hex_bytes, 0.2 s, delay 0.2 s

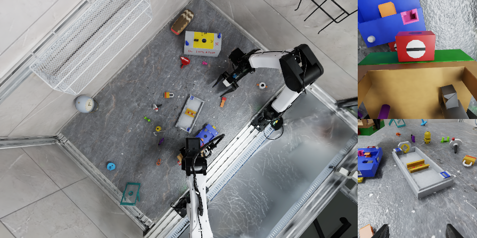R 205 870 216, -74 32 -59, -63 -1 78, 61. L 59 842 -117, 1 100 -1, 53 -1 -85, 72. Camera 928, 0 100 7, 100 0 0

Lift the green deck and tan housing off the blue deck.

8008008008008008005FF73287D8BA7E97FF84AAE2
